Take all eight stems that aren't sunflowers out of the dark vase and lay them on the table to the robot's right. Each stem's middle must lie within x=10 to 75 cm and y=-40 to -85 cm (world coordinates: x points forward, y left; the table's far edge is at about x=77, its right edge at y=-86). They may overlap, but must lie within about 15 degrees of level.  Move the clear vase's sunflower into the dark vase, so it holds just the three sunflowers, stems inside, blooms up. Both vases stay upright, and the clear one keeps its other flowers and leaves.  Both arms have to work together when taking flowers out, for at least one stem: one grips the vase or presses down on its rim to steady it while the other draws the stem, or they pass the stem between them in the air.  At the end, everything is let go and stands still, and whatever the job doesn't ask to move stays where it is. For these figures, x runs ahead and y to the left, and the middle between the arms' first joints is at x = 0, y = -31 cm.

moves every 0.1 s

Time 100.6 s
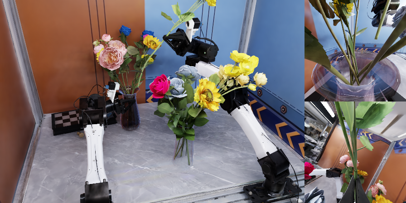C529 R511557490419465453469457585004 L475637515588486546547499412069

R499504503 L501507500
R499504503 L501507500
R499504503 L501507500
R499504503 L500507500
R499503503 L500507500
R499503503 L500507500
R508497506493499496497 L500507500
R516493509486497492497 L500507500
R524492519479498489497 L501507500
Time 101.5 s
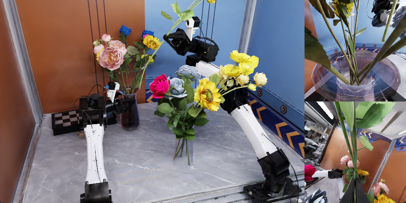C529 R512557491419465453466464587004 L475637515588486546547499412069

R532490528477500488497 L501507500
R528491524482501491497 L501507500
R526491525484503494497 L500507500
R522493526486504496497 L500507500
R523494532486506497497 L500507500
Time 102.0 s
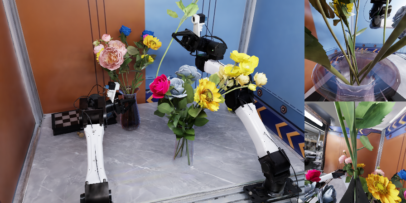C529 R521558504413465465467489594004 L475637515588486546547499412069

R519491523490505498497 L500507500
R521492529490507500497 L500507500
R521493533490509501497 L500507500
R521494538490511501497 L501507500
R519494533492510502497 L501507500
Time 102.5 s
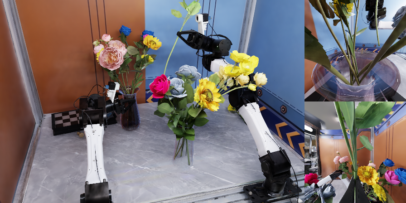C529 R527560517409465478475505597004 L475637515588486546547499412069

R520492533493512502497 L501507500
R521492534494513503497 L500507500
R523493538494515502497 L500507500
R522486526498513503497 L500507500
R523485527499515503497 L500507500
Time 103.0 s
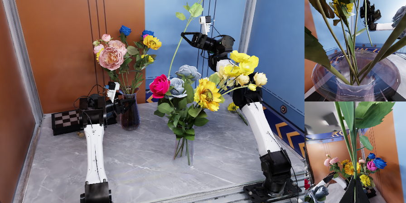C529 R533565532406466496488520597004 L475637515588486546547499412069

R523485528499516502497 L500507500
R525484530499518502497 L501507500
R529483531499520501497 L501507500
R532484532499521501497 L500507500
R529484528501520500497 L500507500
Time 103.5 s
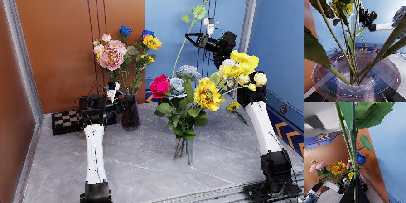C529 R540569548407469518507534594004 L475637515588486546547499412069

R529486528501521499497 L500507500
R529488528501522498497 L500507500
R526484520503520498497 L500507500
R529483520503521497497 L501507500
R532484521503523496497 L501507500
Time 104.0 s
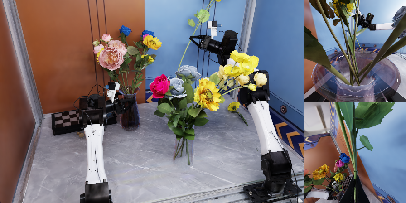C529 R548576561412477541528544585004 L475637515588486546547499412069

R527482514505519496497 L500507500
R531484516504521495497 L500507500
R533486517503523493497 L500507500
R527481510505518494497 L501507500
R531482510505520493497 L500507500
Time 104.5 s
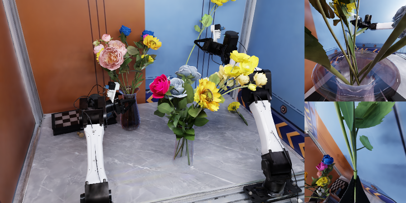C529 R556584571422489562549550571004 L475637515588486546547499412069

R534482511505521492497 L500507500
R538484512504524490497 L500507500
R542486513503526488497 L501507500
R544488512503526487497 L501507500
R544488510503526487497 L500507500
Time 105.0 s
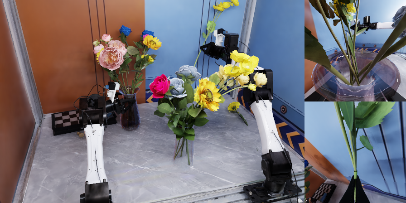C529 R567595579441507580572549549004 L475637515588486546547499412069

R534477504506519490497 L500507500
R532474501506517490497 L500507500
R531472500507516490497 L500507500
R530470499507515490497 L500507500
R525462497510511492497 L501507500
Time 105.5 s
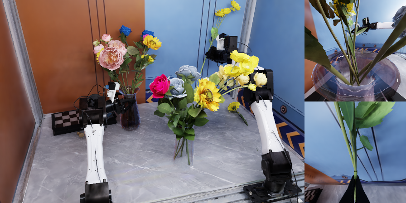C529 R576604582459523588586543529004 L475637515588486546547499412069

R522459496511510493497 L501507500
R521456496511509494497 L501507500
R520455496511508494497 L500507500
R518455495512507495497 L500507500
R516453496512506495497 L500507500
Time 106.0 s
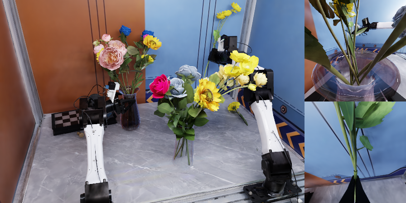C529 R580607582469529591590538519004 L475637515588486546547499412069

R516455496512506496497 L500507500
R515457496511505496497 L500507500
R514456497512505496497 L500507500
R512454497513503497497 L501507500
R510451497514502497497 L501507500
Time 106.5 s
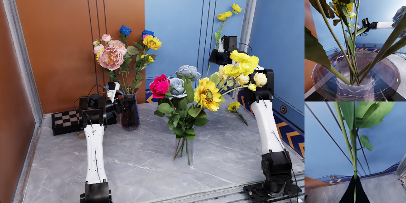C529 R583609582475532591593535513004 L475637515588486546547499412069

R508450497514501498497 L501507500
R507450496514501498497 L500507500
R507449497514500499497 L500507500
R507448497515500499497 L500507500
R506450497514500499497 L500507500
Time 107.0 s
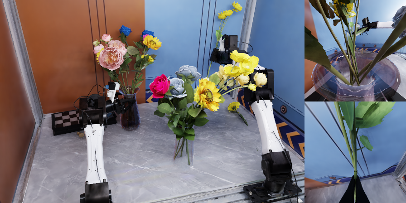C529 R584606582476530592593533513004 L475637515588486546547499412069

R504458497512500500497 L500507500
R501470499509500500497 L501507500
R499488501505499500497 L501507500
R498503503 L500507500
R498512503 L500507500
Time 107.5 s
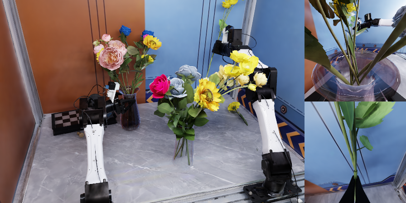C529 R585593581476519595593531517004 L475637515588486546547499412069

R499514503 L500507500
R499513503 L501507500
R499513503 L500507500
R499513503 L500507500
R499512502 L500507500
R499512502 L501507500
R499512502 L501507500
R510521502494507497497 L500507500
R520530502490513493497 L500507500
R530536499487519489497 L500507500
R535536496486522487497 L501507500
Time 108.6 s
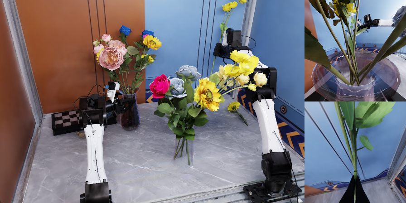C529 R590599581487527595596527506004 L475637515588486546547499412069

R536535492485523486497 L500507500
R536536488484523485497 L500507500
R534535483482523485497 L500507500
R534534480482523484497 L501507500
R530531475481523484497 L501507500
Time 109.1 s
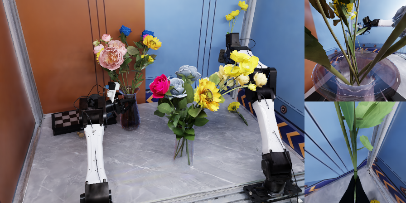C529 R604610577517544588597509477004 L475637515588486546547499412069

R525527470481522484497 L500507500
R519524465480520484497 L500507500
R516523460479519485497 L500507500
R514526457478518486497 L501507500
R512531454477517486497 L500507500
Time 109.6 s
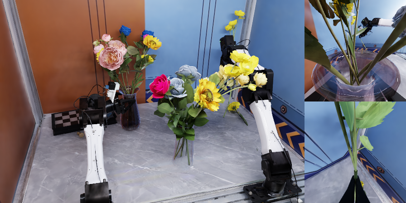C529 R610619566542557571590485459004 L475637515588486546547499412069

R510526463482513489497 L500507500
R506527463482512490497 L500507500
R505531462481511491497 L501507500
R503529463482510492497 L501507500
R502533462481509492497 L500507500
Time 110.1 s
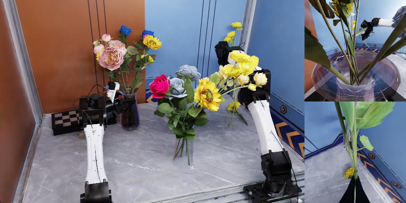C529 R611627554553566553584469455004 L475637515588486546547499412069

R501537460480508492497 L500507500
R502537460480507492497 L500507500
R501534459479506492497 L500507500
R500527459480505493497 L500507500
R500522462482504493497 L501507500
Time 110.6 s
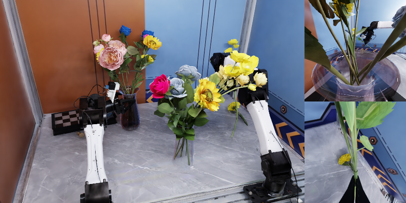C529 R611641543558574534580455460004 L475637515588486546547499412069

R499529459479501493497 L501507500
R498531456478499493497 L500507500
R497524460481499494497 L500507500
R494515463481496495497 L500507500
R492508466481493497497 L501507500
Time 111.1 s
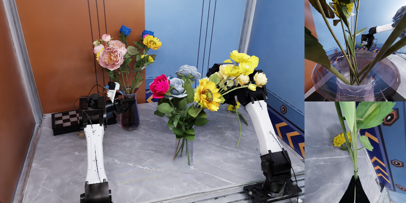C529 R609657531561577516578443475004 L475637515588486546547499412069

R493513470478489497497 L501507500
R495519473475486497497 L500507500
R497521481481489497497 L500507500
R498524485487493497497 L500507500
R499528487490496497497 L501507500
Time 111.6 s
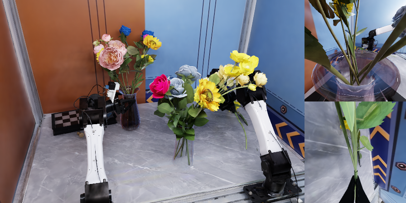C529 R608664526560580508580440494004 L475637515588486546547499412069

R499526490493497497497 L501507500
R498518493495498497497 L500507500
R499513494496498497497 L500507500
R499511494496499497497 L500507500
R499512492496499497497 L500507500
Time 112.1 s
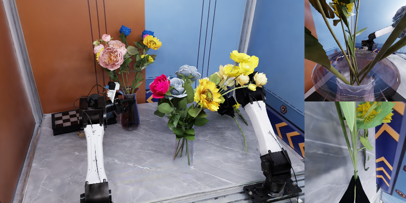C529 R608670526560580509580441495004 L475637515588486546547499412069

R499513491495499497497 L500507500
R500513490495499497497 L501507500
R499513490495499497497 L501507500
R499511490495499497497 L500507500
R500508490495499497497 L500507500
